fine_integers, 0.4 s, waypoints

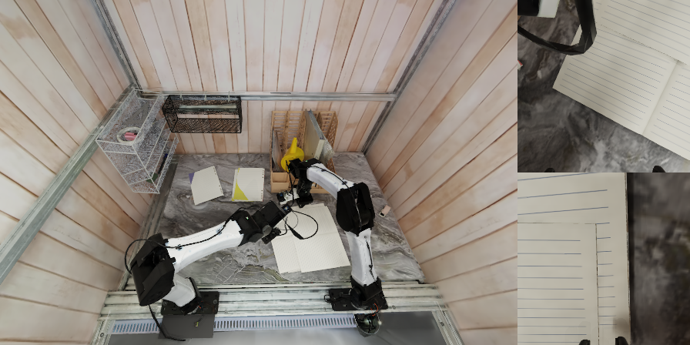R 379 -144 43, -10 -2 -99, 99 12 -10, 17. L 236 14 135, 47 -28 -84, -78 -58 -24, 55. Camera -113 68 884, 63 -2 -77, -2 -100 1
37898,-14390,4281,-20330,-23045,1243,1651,23578,1356,13550,26222,-14245,8935,5454

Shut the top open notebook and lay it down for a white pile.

37866,-14619,3848,-20215,-23106,1415,1562,14345,-7154,9854,23389,-23895,11816,5510
